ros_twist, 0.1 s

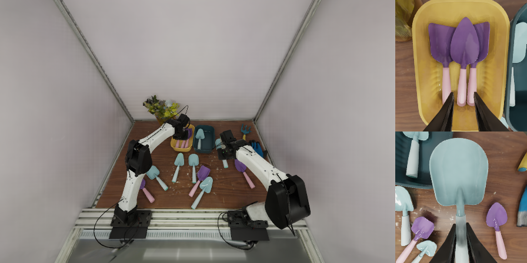R 319 -211 118, 34 4 -94, 10 -100 0, 20. L 484 67 87, 35 -3 -94, -7 -100 0, 35. Camera -49 -60 800, 64 2 -77, 1 -100 -2

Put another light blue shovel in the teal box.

right_twist: {linear: {x: 0.241, y: 0.120, z: -0.016}, angular: {x: -0.01, y: 0.02, z: -0.23}}
right_gripper: {position: 0.000}
left_twist: {linear: {x: -0.232, y: -0.116, z: 0.046}, angular: {x: 0.01, y: -0.16, z: 0.11}}
left_gripper: {position: 0.036}
